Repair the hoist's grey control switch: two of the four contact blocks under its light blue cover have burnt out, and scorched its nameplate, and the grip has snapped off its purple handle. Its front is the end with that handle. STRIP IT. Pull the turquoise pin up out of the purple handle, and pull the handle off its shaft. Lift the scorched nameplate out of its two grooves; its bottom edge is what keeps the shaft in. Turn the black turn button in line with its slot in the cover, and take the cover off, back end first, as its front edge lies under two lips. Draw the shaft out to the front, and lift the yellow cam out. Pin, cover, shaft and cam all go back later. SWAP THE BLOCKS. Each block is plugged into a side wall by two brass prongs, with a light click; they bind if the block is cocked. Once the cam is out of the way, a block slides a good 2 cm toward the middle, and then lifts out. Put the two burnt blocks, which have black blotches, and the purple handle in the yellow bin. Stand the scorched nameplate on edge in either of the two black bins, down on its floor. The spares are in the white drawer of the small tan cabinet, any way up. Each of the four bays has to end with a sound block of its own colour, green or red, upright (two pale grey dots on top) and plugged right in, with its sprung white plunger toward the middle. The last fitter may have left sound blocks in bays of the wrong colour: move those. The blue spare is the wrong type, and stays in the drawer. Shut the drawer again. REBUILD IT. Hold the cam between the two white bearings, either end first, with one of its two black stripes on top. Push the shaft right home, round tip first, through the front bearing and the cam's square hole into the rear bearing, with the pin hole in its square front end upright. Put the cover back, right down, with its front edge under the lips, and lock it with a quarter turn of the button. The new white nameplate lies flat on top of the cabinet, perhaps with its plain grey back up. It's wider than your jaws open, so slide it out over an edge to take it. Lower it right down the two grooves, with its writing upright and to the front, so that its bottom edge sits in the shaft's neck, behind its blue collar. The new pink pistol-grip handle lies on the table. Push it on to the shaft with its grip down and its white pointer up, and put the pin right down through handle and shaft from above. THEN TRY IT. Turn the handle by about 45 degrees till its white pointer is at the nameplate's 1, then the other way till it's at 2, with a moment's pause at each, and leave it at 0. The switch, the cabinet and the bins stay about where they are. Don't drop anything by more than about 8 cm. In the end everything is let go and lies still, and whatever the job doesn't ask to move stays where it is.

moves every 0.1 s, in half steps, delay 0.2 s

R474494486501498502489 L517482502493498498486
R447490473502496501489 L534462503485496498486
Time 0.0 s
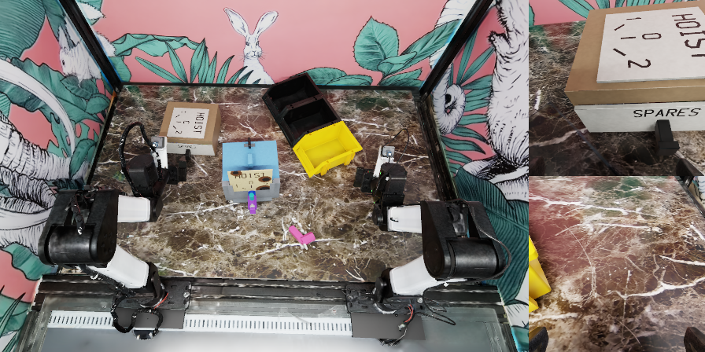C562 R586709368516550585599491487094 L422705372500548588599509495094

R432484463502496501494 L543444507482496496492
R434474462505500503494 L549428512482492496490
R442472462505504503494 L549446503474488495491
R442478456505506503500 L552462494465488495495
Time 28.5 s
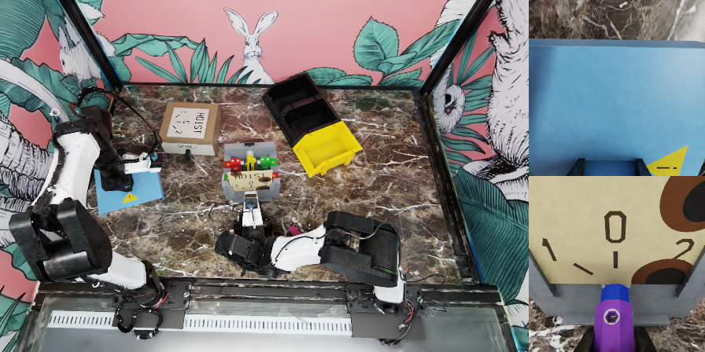C562 R490705335491533594600500509026 L404690340494600501534503406034

L467552449498504492490
L483540459498506492490
L491538467500508494490
L499538473500508494490
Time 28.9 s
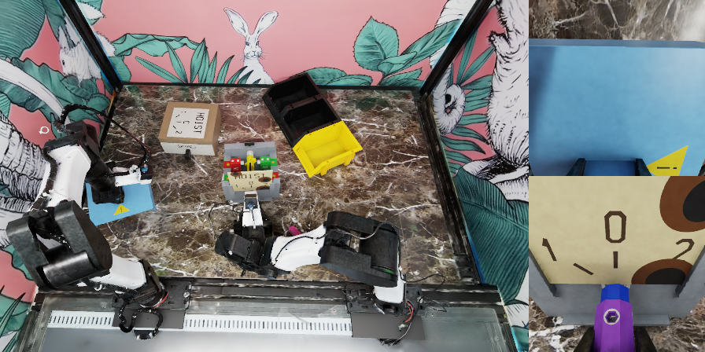C562 R490705335491533594600500509026 L398697334494600499536501407034

L498542469500504494490
L501534473500504494490
L507532481500506494490
L511530489500506494490
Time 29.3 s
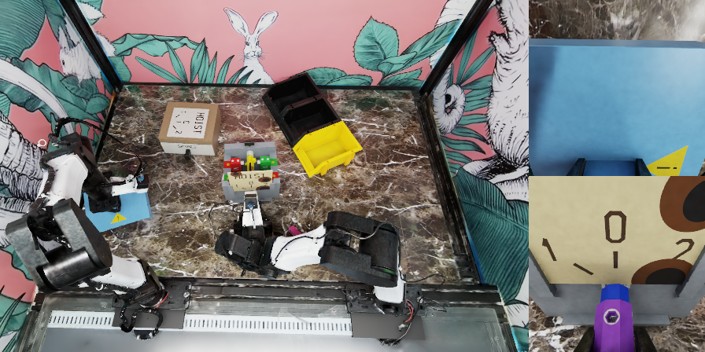C562 R490705335491533594600500509026 L394702331495600498536501407034

L513530488500506494490
L515532488498504492490
L515528486498504492490
L517524485498504492490
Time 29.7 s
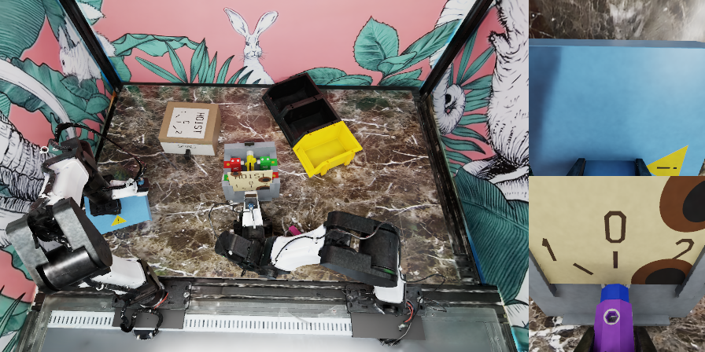C562 R490705335491533594600500509026 L394705330494600500536502407034

L516518483496504493490
L518516483495504491490
L518514483495504491490
L518518483495504491490
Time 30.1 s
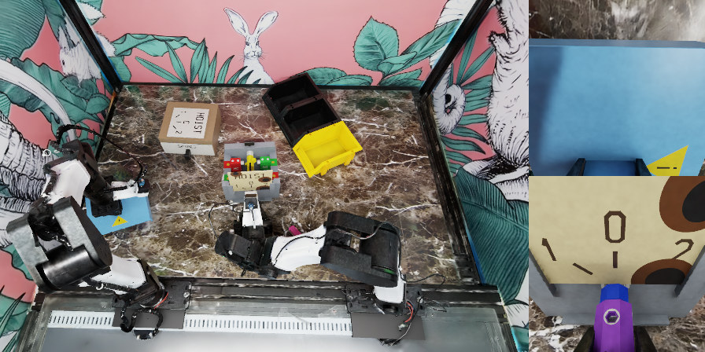C562 R490705335491533594600500509026 L393707331494600501536503407034

L517520485495504491490
L512520491498504494490
L509518495
L509516495
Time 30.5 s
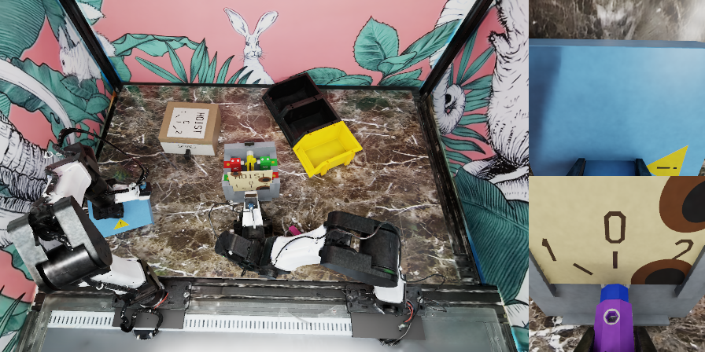C562 R490705335491533594600500509026 L394709329495600499535501406034

L508510498
L508506498
L508506498
L509506495
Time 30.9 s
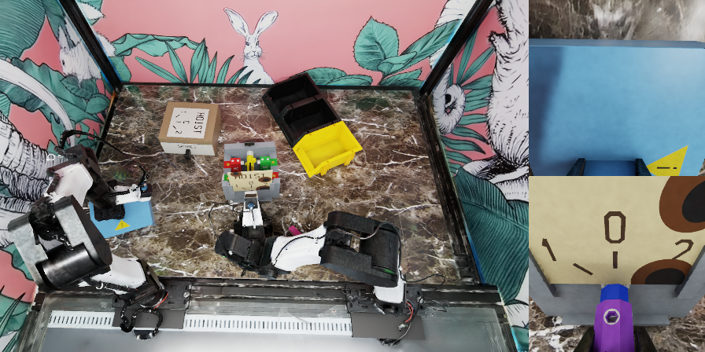C562 R490705335491533594600500509026 L394710329495600499535501406034

L509506495
L507504496498500494517
L507504496499500496517
L505502496497500497516
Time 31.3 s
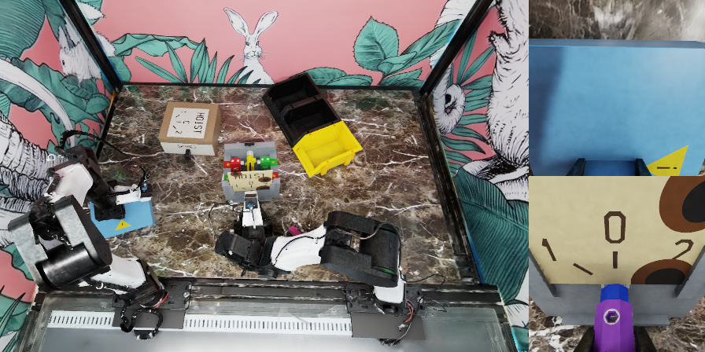C562 R490705335491533594600500509026 L395710329496600500534501406034

L503502495
L503500495
L501500498
hold
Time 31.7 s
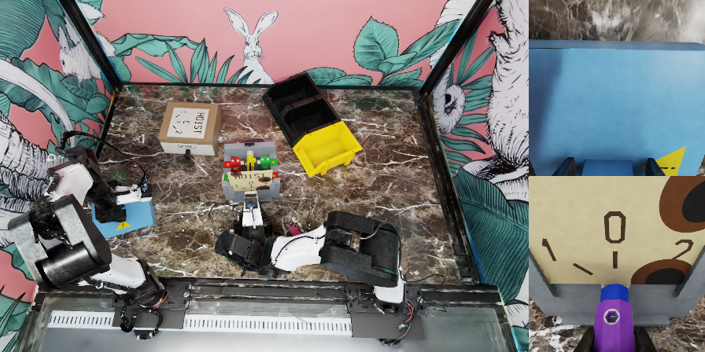C562 R490705335491533594600500509026 L395711329497600500534501406050

hold
hold
hold
hold
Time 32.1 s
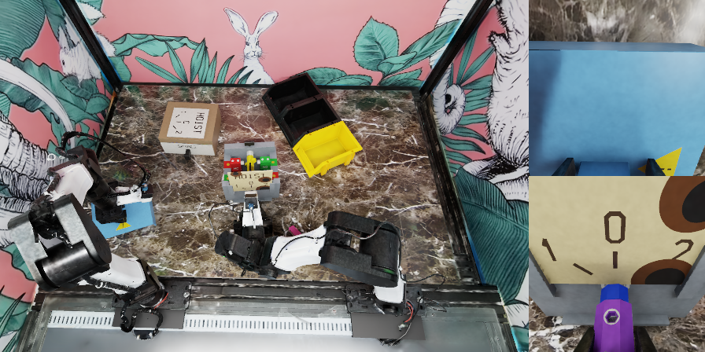C562 R490705335491533594600500509026 L396711328498600498534499406050

hold
L499498502
L499498502
L499498502
L499498502
L499498502
hold
L499498502
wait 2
R500498494496500501490 L498468501
R501498487494500500490 L500438500
R500500484492500500490 L499426498
R501500479494502500490 L519418495502502493500
R501502475 L541422489502504483500
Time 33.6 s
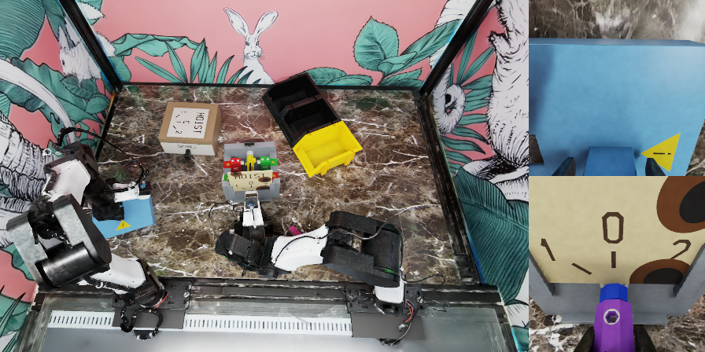C562 R490705335491535593600500510026 L395706330497600499534500406050

R503500472 L551430488500506477500
R503498474 L569440494502508470500
R505498474 L586452497501510466500
R505498474 L600456502504512462500
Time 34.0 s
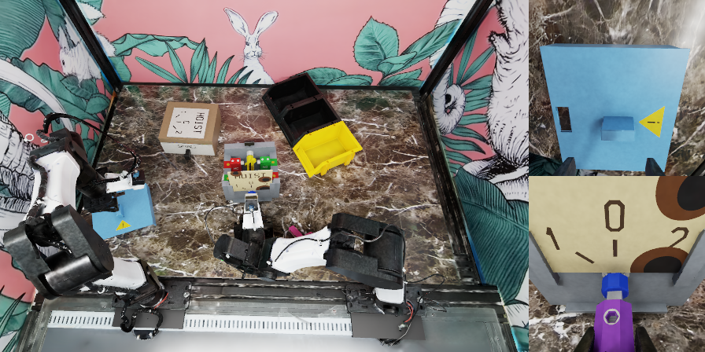C562 R490705332491537592600501510026 L398693331504600502533501406050

R505498465 L605458505504510462495
R506498461 L603458507506506461495
R507496457 L606458508506504461500
R507492471506504498490 L576468504504502470500
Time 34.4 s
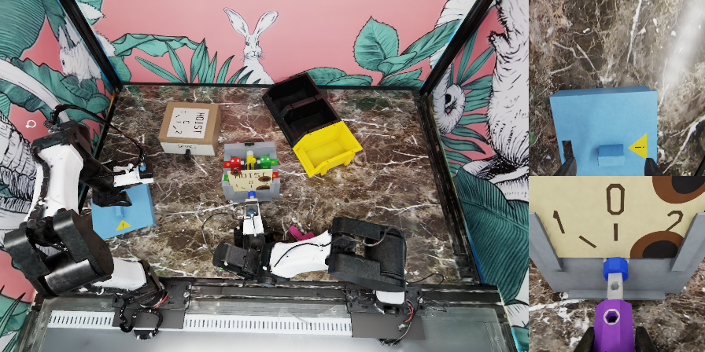C562 R491706328490539592599501510026 L410689333518598503526498404047

R529486478501504498490 L576468504506502469500
R549482481495504497490 L581468507506502467500
R563480474489502497490 L596464511506504463500
R553494475490500494490 L577468508507502471500
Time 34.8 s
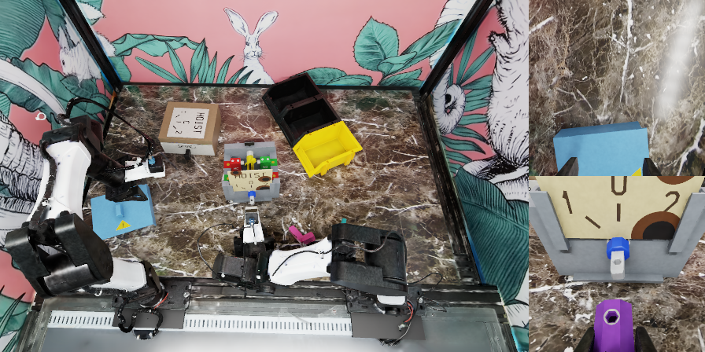C562 R491705323490540591599501510026 L421685335532595504523496403046

R561502494485498490490 L575466511506502469500
R572506512479496485490 L578466512508502467500
R589500521473496485490 L592462516509504464500
R566498521480496487490 L576468512509502471500
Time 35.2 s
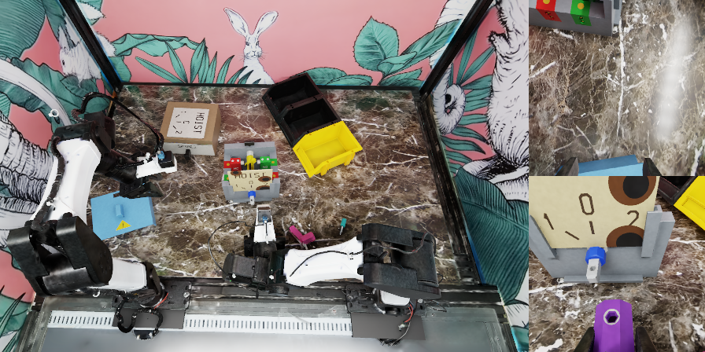C562 R499700321489544589599504510026 L433682336544589504519495402046

R558500522477492485490 L575468517510502468495
R559510525474490482490 L579466518509502466495
R572506534469488479490 L592464518510504462500
R557506526477490484490 L576470514508502469500
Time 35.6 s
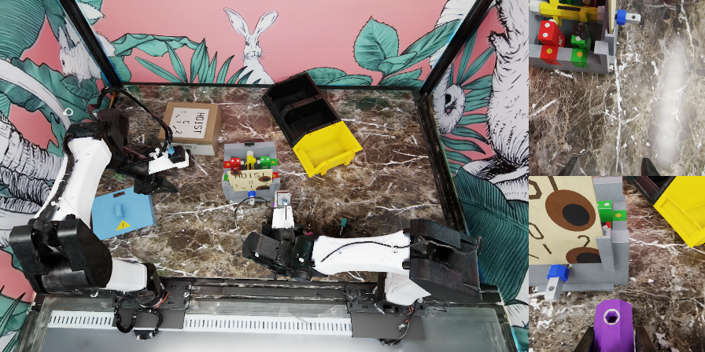C562 R509696327489553584599506509026 L444679338556583505515495401042

R548508524475486484490 L576472514508502467500
R549514526470484481490 L581474515507502465500
R560510538468484482490 L591472515508504461500
R547506527473486485490 L575476511508504467500
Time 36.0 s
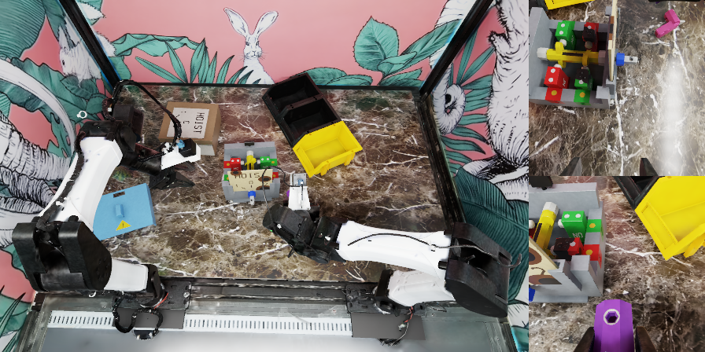C562 R519693334490561579599504510026 L455675341566575505512497401041

R530498527474484488490 L572480514508502467495
R525492537473482491490 L576482512509504466495
R533486553469484494490 L586486512510506462500
R526490541476486494490 L571484510510504468500
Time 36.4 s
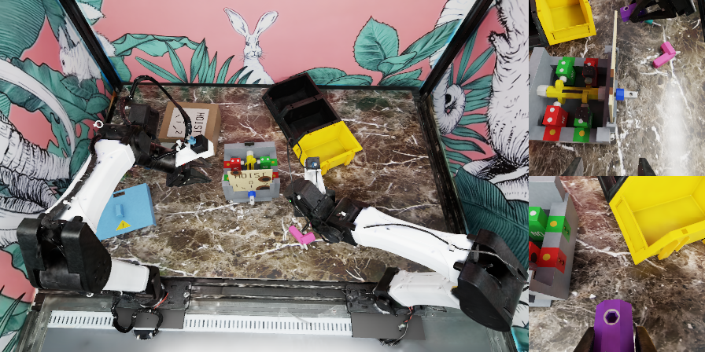C562 R529693341493571570599500511026 L466674343575566505509497400038

R518500536473482493490 L544478511510502475500
R519508538469480492490 L524476510510500483500
R529506554465484493490 L514478505507500488500
R522504544474488495490 L510484499506502490500
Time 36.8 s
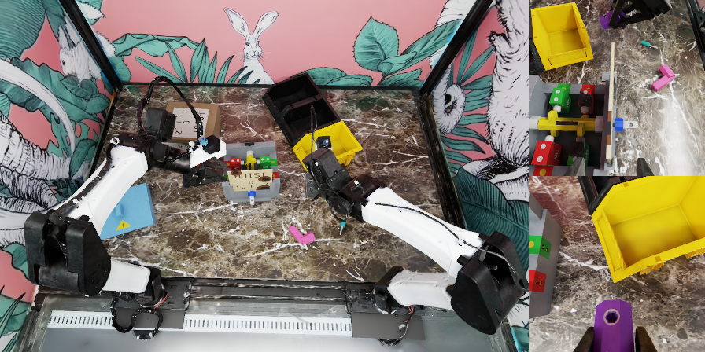C562 R536689350493577563599499513026 L474675344582558505507497400037

R515506541472484497490 L509486495506502490500
R518512543468484496490 L509486495506502490500
R525510560466484497490 L507488496504502493500
R521512546472488497490 L505492496
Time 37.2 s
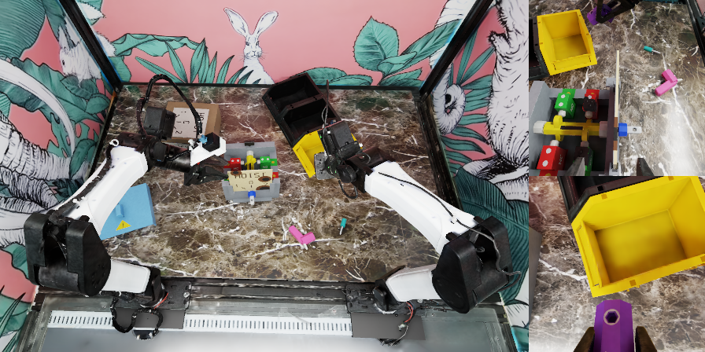C562 R542687359493584554599498515026 L475674345583556506508498400037

R515518541470486498490 L504498499
R514526544468486496490
R517526562466486497490
R516528543470490498490
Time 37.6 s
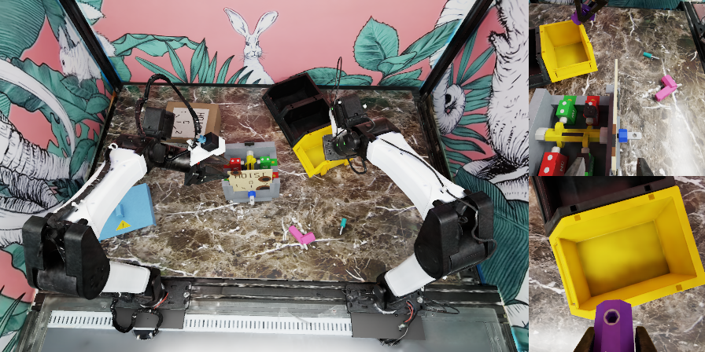C562 R548686370494589545599498517026 L476672344585553506507500400037

R514538538468490498490
R509548535465488499490
R506550546466490499490
R506568531468492498490
